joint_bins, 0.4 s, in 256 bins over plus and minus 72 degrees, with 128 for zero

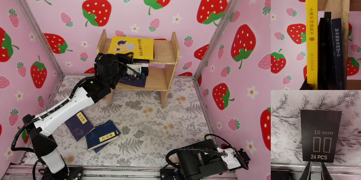R joints -78 72 32 -50 -8 -78, 56 -457 25, 14 3 -99, 0 -100 -3, 19. L joints -47 102 108 -7 -23 91, 415 -40 473, 92 -40 -1, -1 1 -100, 12. Camera -120 -62 872, 64 0 -77, 1 -100 1

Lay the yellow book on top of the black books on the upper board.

139 130 129 131 128 139 53 128 127 127 128 128 128 92
